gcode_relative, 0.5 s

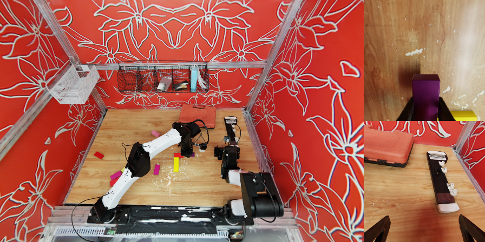R 353 -324 86, 88 -17 -44, -11 -98 15, 93. L 324 -96 49, -1 -15 -99, -100 0 1, 28. Camera -121 -82 899, 64 3 -77, 1 -100 -2

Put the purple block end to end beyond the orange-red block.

T1 G91 G1 X0.0 Y0.0 Z0.0 A0.0 B0.0 C0.0 S92.7
T2 G91 G1 X0.1 Y-0.1 Z0.0 A0.0 B-0.1 C0.1 S14.9
